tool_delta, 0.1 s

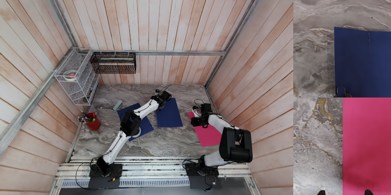R 379 852 431, -6 94 33, 99 1 15, 42. L 85 839 606, -8 79 61, 100 5 7, 8. Camera 892, 0 78 63, 100 0 0

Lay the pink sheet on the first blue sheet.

R500500500500500500499 L500500500500500500492
